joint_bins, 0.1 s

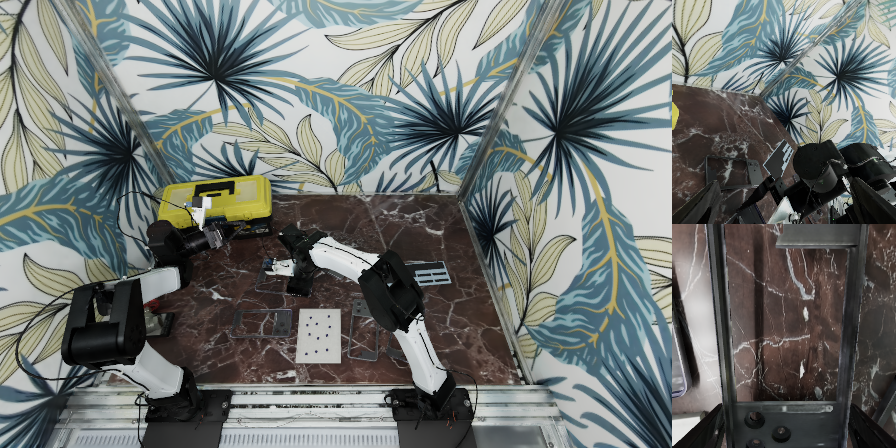R joints 44 126 99 -47 -7 -38, 327 54 42, 9 28 -96, 99 -11 5, 82. L joints 7 95 44 55 69 -52, 397 196 239, 47 -88 2, -59 -30 75, 93. Camera -110 -61 878, 62 -1 -78, -1 -100 0

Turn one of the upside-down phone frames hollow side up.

128 129 128 128 128 128 195 128 128 128 128 128 128 255
